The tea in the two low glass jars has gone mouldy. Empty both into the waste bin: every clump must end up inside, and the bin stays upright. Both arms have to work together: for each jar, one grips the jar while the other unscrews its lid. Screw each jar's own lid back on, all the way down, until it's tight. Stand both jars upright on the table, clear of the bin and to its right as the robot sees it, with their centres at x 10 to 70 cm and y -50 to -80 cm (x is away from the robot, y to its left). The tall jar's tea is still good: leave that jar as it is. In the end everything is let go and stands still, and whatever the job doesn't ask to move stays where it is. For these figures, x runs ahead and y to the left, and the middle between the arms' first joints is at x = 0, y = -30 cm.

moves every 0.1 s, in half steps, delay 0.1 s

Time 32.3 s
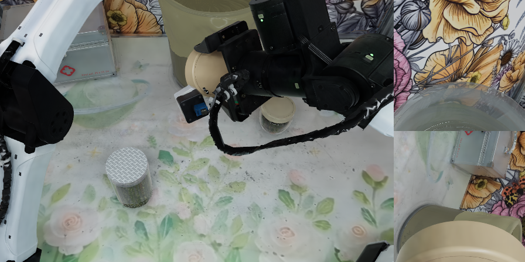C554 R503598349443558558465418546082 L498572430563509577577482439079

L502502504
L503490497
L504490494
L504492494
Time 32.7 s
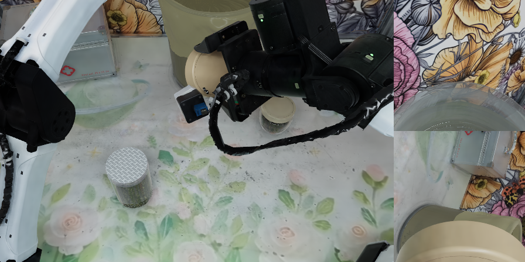C554 R503598349443558558465418546082 L497574432561509578578482441079

L504492494
L502494495
L502494495
L500496496
L500496496
L499496498
L501496497470498463490
L499496498442494427490
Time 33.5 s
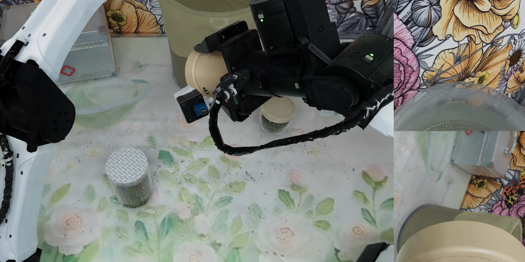C554 R503598349443558558465418546082 L497573432561509578578480441079

L499496498417492397490
L500504500404492383490
L502506499399490377490
L504508498395490372490
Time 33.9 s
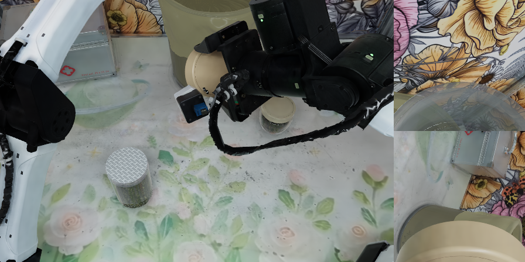C554 R503598349443558558465418546082 L497572431561507579559430461079

L504510500394490370490
L501510502394490370490
L497510470415498407490
L497510440438506443490
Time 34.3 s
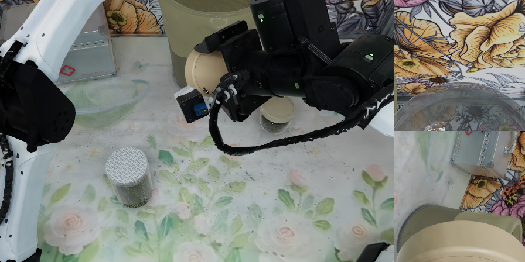C554 R503598349443558558465418546082 L498572431561508579506400506079

L496504416460512470490
L492462396481516478490
L492434387493518481490
L496434387498520486490
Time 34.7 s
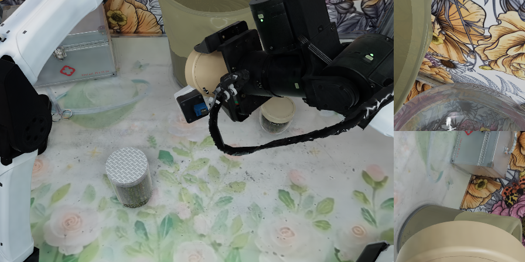C554 R503598349443558558465418546082 L496581421564520574491406534079

L501450392495522489490
L502476395490522492490
L502498400486522493490
L502516400482522495490
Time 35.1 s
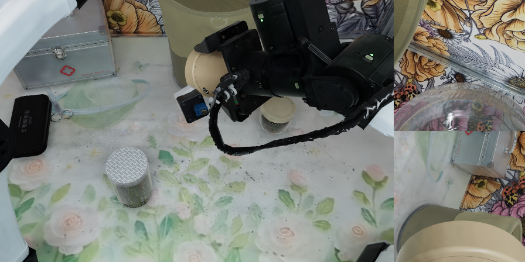C554 R503598349443558558465418546082 L495573406571518568488408537079

L502522400482524495490
L501522402482524495490
L501532407484524494490
L502540409484526494490
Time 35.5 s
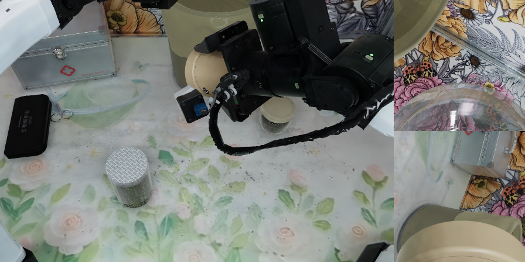C554 R503598349443558558465418546082 L494578393577523559490412547079

L503548415482526495490
L506554422484526494490
L505558429486524493490
L505560434486524493490
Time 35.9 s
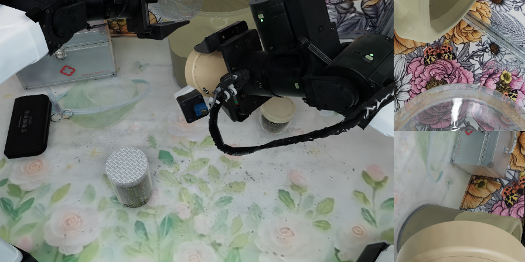C554 R503598349443558558465418546082 L494587381583527549493418557079

L504562441486524493490
L503562444488524492490
L503562444488522492490
R493506508 L502558446490522492490
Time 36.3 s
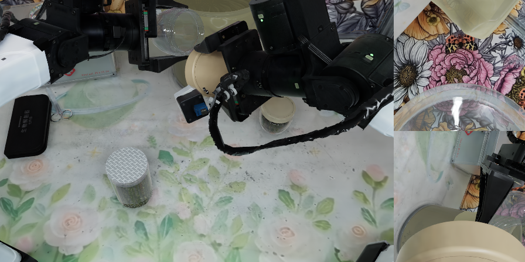C554 R503598349443558558465418546082 L494600374588530538498424565079

R486512513 L500546452492520493490
R484516518 L500536458494518492490
R484514518 L498528463495516494490
R485506516 L497520469495512494490
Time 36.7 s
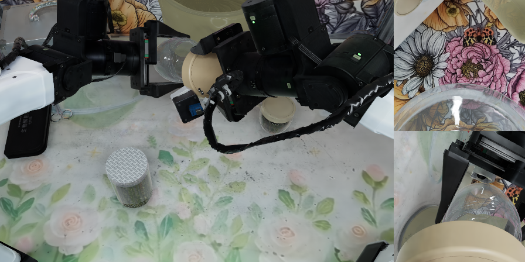C554 R501601351443559557464419547082 L495610368591530530501428569079

R488500512 L496514473496510495490
R488500512 L496506478498508496490
R488502512 L496500482498508496490
R486504513 L495498485498506496490
